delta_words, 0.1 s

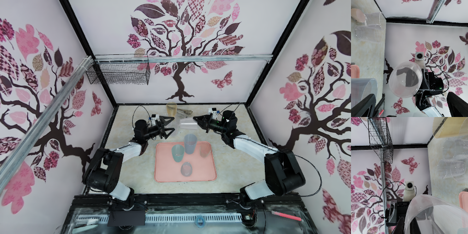R 105 629 511, -87 12 49, 10 99 -6, 8. L -29 656 493, 89 4 45, 1 -100 7, 90. Camera 896, -1 77 64, 100 1 0

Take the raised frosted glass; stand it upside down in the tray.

R left 1 up 12 near 8 tipaway 2 tipleft 1 close 6 L right 1 up 7 near 1 tipaway 2 cw 1 open 1
